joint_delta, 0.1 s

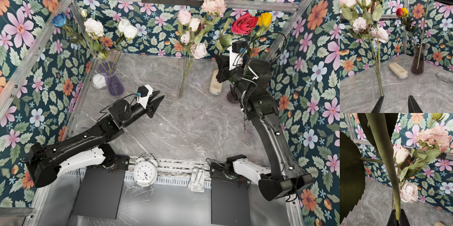R joints 19 62 73 -16 -13 0, 331 -152 444, 85 52 -9, 53 -85 0, 4. L joints -46 47 29 18 -2 0, 235 65 300, 71 -70 -1, -70 -71 -1, 29. Camera -183 -6 946, 46 3 -89, 8 -100 1

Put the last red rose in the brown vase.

R438500558431525483496 L491493493466465494501
